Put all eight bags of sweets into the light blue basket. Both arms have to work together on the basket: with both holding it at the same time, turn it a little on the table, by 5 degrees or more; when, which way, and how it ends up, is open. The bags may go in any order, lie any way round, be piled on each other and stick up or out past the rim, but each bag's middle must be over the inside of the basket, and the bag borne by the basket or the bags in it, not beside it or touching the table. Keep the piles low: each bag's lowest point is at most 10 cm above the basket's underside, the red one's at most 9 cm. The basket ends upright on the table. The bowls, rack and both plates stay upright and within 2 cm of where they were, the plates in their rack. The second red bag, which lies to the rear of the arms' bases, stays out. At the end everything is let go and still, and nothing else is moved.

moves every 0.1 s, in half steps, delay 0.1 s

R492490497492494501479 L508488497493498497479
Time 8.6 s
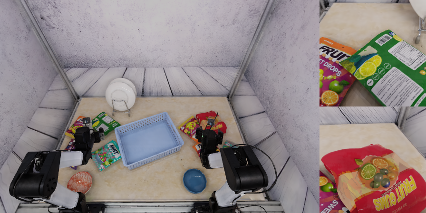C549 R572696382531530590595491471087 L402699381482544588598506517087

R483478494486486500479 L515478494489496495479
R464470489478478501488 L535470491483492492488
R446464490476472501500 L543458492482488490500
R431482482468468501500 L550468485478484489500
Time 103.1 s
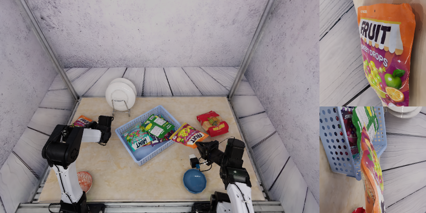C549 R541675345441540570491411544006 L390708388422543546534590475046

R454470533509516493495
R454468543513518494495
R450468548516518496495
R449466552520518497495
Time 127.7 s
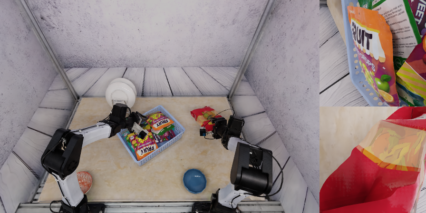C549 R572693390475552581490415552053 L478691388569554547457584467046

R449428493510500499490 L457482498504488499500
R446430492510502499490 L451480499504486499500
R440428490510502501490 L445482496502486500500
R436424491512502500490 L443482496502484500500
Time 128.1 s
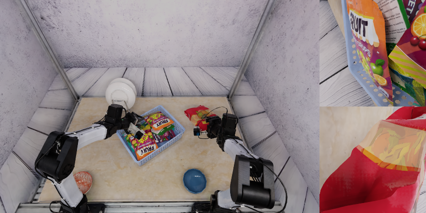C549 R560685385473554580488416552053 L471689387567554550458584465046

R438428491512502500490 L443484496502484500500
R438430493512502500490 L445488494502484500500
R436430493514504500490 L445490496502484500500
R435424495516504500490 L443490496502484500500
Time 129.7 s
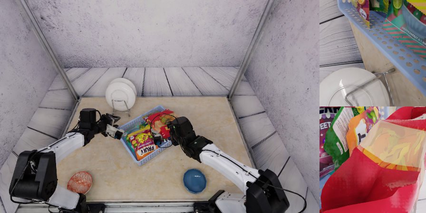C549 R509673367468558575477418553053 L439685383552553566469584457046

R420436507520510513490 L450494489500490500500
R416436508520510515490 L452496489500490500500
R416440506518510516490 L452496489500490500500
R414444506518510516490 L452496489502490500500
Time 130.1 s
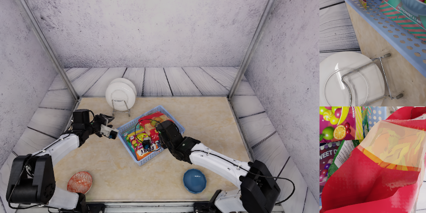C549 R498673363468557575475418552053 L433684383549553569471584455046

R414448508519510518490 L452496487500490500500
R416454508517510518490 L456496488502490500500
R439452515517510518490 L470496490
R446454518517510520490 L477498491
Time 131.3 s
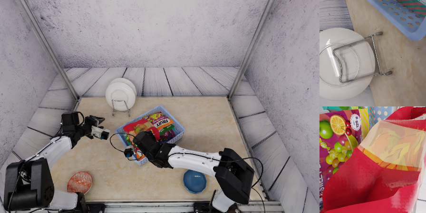C549 R479680358469557576473418551053 L421684380543555572475584452046

R473468522515506520490 L490488497
R475470520515506518490 L490490499
R479472519514506516490 L490494499
R480468519514506516490 L492496499
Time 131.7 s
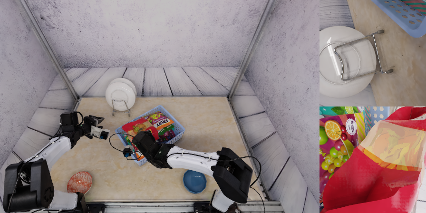C549 R477681358468556576474417550053 L420683380542554573475584452046

R482464519514506516490 L494496499
R482462519514506516490 L496496499
R482462519514506516490 L496496499
R482466517512506514490 L496496499
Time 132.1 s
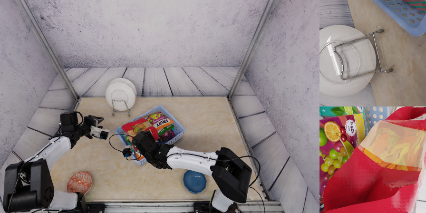C549 R477680359468554578476416549053 L420683380542554573475584452046

R486470514510504513490 L496496501
R487474510508502511490 L498496502
R489476508505502509490
R493482505503500508490
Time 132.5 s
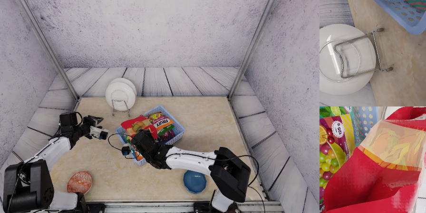C549 R476679360468550580479414546053 L420683380542554573475584452046

R494488503
R496492503
R498494500
hold
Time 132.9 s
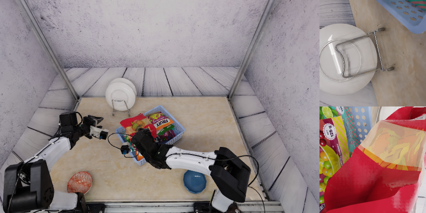C549 R475677361467548581482412545052 L420683380542553574475585453046

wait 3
R500518500
R500538500
R500556498
R503574495
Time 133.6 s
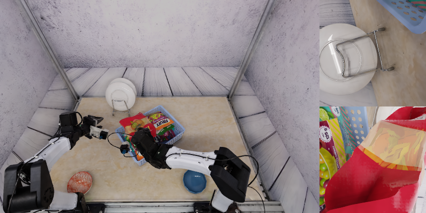C549 R474677361465546582484411544052 L420683380542553574476585453046

R505570495495500495490
R506560497
R504546497
R506546497
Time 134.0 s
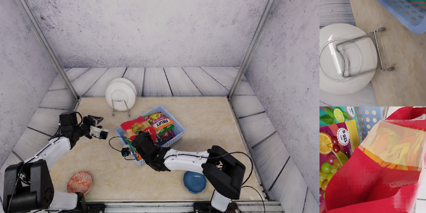C549 R474684361466548581483412545052 L420683380542553574476585453046

R507550495
R507548495
R507544495
R507542495
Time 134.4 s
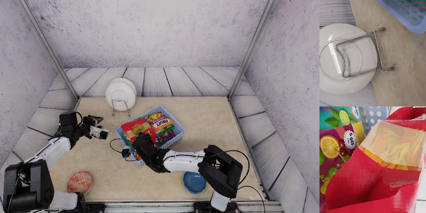C549 R474688361466548581483412545052 L420683380542553574476585453046

R509544495
R509542495
R511538494497498494490
R509532495
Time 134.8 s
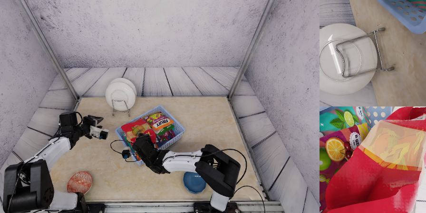C549 R474690361466547581484412544052 L420683380542553574476585453046

R509528493
R509528493497498494490
R511530492497498494490
R509528495497498494490
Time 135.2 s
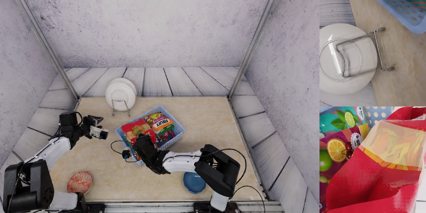C549 R475691361466547581484412544052 L420683380542553574476585453046

R505520495497498494490
R503514495
R503510495
R504510497
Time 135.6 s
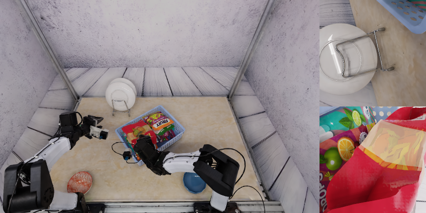C549 R475692360466547581483412544052 L420683380542553574476585453046

R504508497
R502508498
R502508498
R502508498
R502506498
R502506498
R502506498
R502506498
R502506498
R502504500
R502504500
R502504500
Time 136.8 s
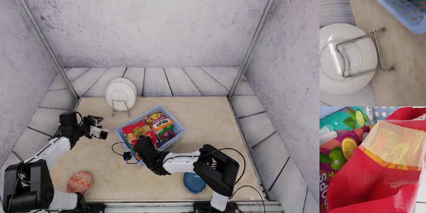C549 R475693360465548581482412545052 L420683380542553574476585453046

R502504498
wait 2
R502502500500502498532
R502502500500502498532
R502502500500502500526
R499494504
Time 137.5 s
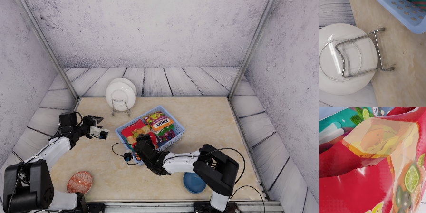C549 R475694360466550580480413546082 L420683380542553574476585453046

R498494502
R498494502
R498494502
R498494502
R506486485
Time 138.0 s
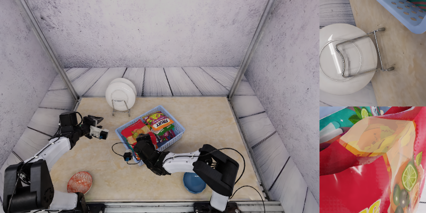C549 R475694360467549580481413546082 L420683380542553574476585453046

R512476468
R527460448
R539444432
R554436438502494500500
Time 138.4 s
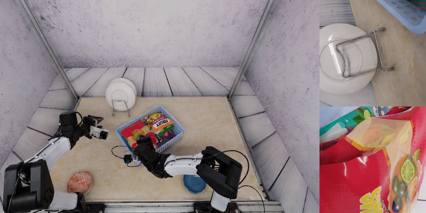C549 R477693355466549580481413546082 L420683380542553574476585453046

R565436448502490502500
R577450459502484500500
R579462462502476498500
R578470467503470495500
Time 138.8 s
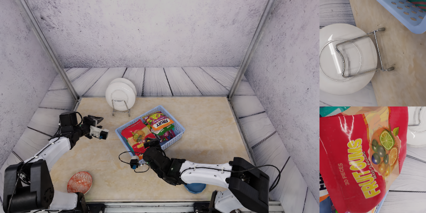C549 R489682346460547579482412544082 L420683380542553574476585453046

R577474471503468495500
R573476471503464495500
R564482471503464493500
R541490474503468493500
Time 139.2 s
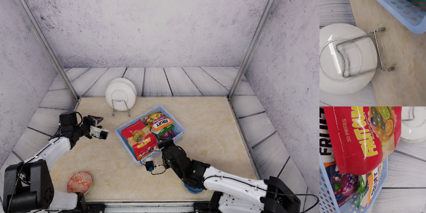C549 R504677344452545576480411541082 L420683380542553574476585453046

R530498471501468492500
R525504474499470492500
R529502476501472494500
R525498478501474496500
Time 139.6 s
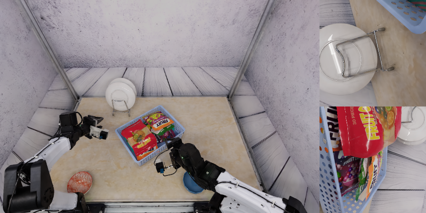C549 R510677343447546571476411539082 L420683380542553574476585453046

R511500478501476496500
R505500479501478496500
R505502479501480496500
R510498482504482497500
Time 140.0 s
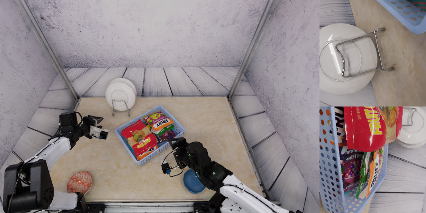C549 R513677342443546568473411538082 L420683380542553574476585453046

R514496484504484497500
R512496484504484497500
R508498485504484497500
R502500484502486498500
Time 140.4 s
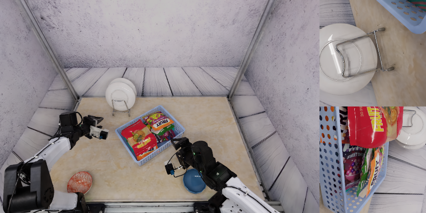C549 R516676341441546566472411537082 L420683380542553574476585453046

R496500484502488498500
R494500487502488498500
R496496488504490499500
R497496490504492499500
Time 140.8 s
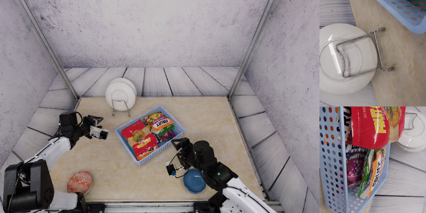C549 R516676341439547564471412537082 L420683380542553574476585453046

R497496492504494499500
R497498494
hold
hold
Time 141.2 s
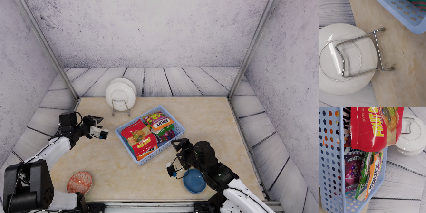C549 R516676340438546564470411535082 L420683380542553574476585453046

hold
hold
hold
hold
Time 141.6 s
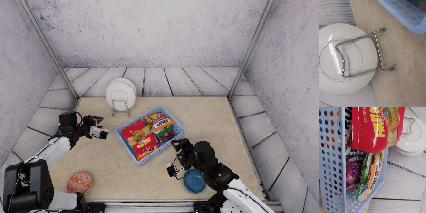C549 R516676340438546564470411535082 L420683380542553574476585453046

hold
hold
hold
hold
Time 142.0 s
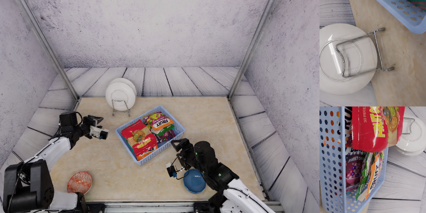C549 R516676340438546564470411535082 L420683380542553574476585453046

hold
hold
hold
hold
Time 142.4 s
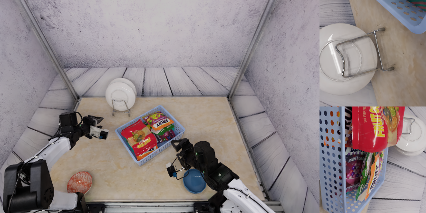C549 R516676340438546564470411535082 L420683380542553574476585453046

done
